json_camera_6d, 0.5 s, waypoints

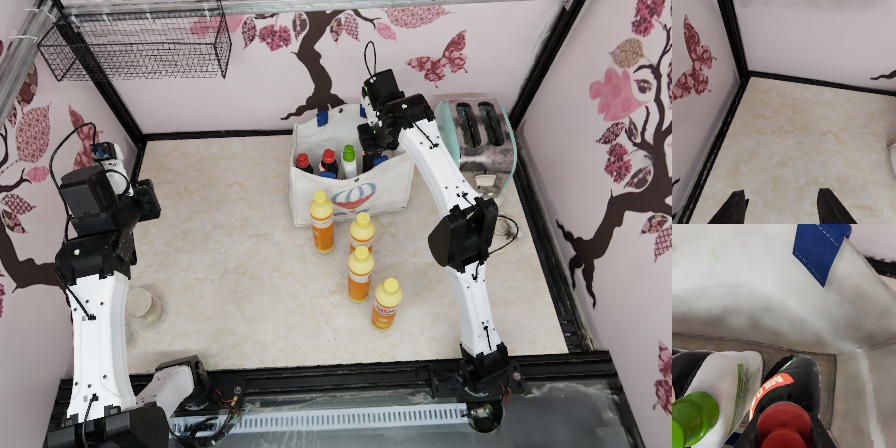R 92 -199 984, -14 1 99, 95 -27 14, 26. L -384 -68 781, -19 -47 86, 97 -20 10, 42. Camera 962, -2 -50 -87
{"right": {"position": [0.092, -0.199, 0.984], "rotation": [-0.271, -0.962, -0.026, 0.953, -0.272, 0.137], "gripper": 0.026}, "left": {"position": [-0.384, -0.068, 0.781], "rotation": [-0.130, -0.860, -0.494, 0.974, -0.204, 0.099], "gripper": 0.042}}

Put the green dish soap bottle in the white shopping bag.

{"right": {"position": [0.089, -0.211, 0.983], "rotation": [-0.261, -0.957, -0.122, 0.950, -0.278, 0.144], "gripper": 0.000}, "left": {"position": [-0.384, -0.068, 0.781], "rotation": [-0.131, -0.860, -0.494, 0.973, -0.206, 0.100], "gripper": 0.042}}
